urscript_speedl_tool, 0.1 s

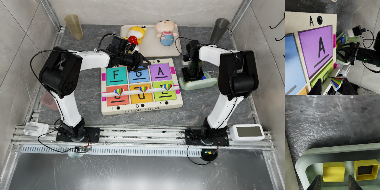R 257 808 500, 0 100 1, 98 0 18, 39. L 26 716 536, 86 50 10, 49 -87 5, 27. Camera 840, 0 89 45, 100 -1 0

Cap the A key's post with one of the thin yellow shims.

speedl(in_tool([-0.001, 0.000, 0.024, 0.00, 0.00, 0.00]), a=5) # right
rq_move(148) # right
speedl(in_tool([0.000, 0.000, 0.000, 0.00, 0.00, 0.00]), a=5) # left
rq_move(179) # left
